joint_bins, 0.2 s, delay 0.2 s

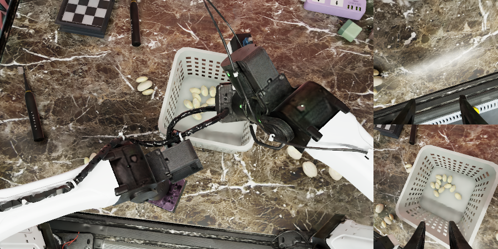R joints 42 79 72 -50 6 32, 278 -84 215, 48 29 -83, 18 -96 -23, 29. L joints -64 86 61 -57 0 -42, 115 45 98, 4 -13 -99, -40 -91 10, 54. Camera -10 -7 883, 33 0 -94, -1 -100 -1

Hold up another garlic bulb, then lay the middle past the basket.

128 128 128 128 128 128 76 155 133 128 121 131 153 143
